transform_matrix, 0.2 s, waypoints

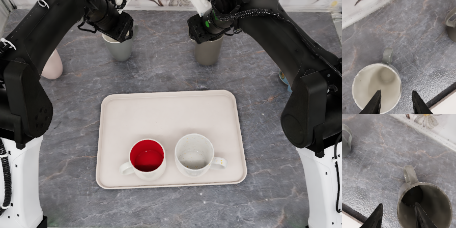R 536 -56 132, 45 29 -85, 54 -84 0, 44. L 533 152 130, 37 -23 -90, -52 -85 0, 43. Camera 0 2 714, 44 2 -90, 2 -100 -1
right matrix: 0.709 0.543 0.449 0.536 0.460 -0.840 0.290 -0.056 0.534 0.001 -0.845 0.132; gripper: 0.044
left matrix: 0.767 -0.521 0.375 0.533 -0.467 -0.854 -0.230 0.152 0.440 0.001 -0.898 0.130; gripper: 0.043

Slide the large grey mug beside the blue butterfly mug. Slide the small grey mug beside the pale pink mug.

right matrix: 0.707 0.542 0.454 0.539 0.457 -0.840 0.291 -0.055 0.539 0.002 -0.842 0.123; gripper: 0.043
left matrix: 0.764 -0.533 0.364 0.539 -0.476 -0.846 -0.240 0.147 0.436 0.010 -0.900 0.112; gripper: 0.042
